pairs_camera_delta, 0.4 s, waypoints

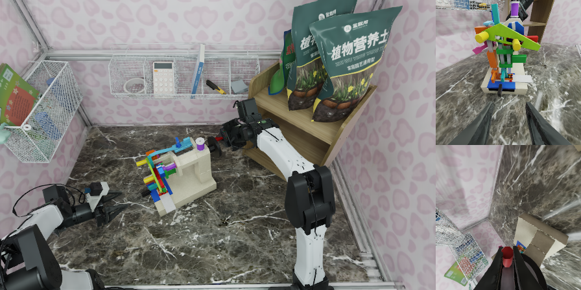R 9 -27 920, -57 9 81, 37 92 16, 16. L -322 183 827, 80 -21 56, 54 65 -54, 49. Camera 879, -1 -64 -77

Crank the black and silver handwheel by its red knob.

R: position x=-6 y=-26 z=-23 rotation rx=+2.9 ry=-1.1 rz=+1.5 grip=-7 | L: position x=+0 y=+0 z=+0 rotation rx=+0.1 ry=+0.1 rz=+0.0 grip=+1
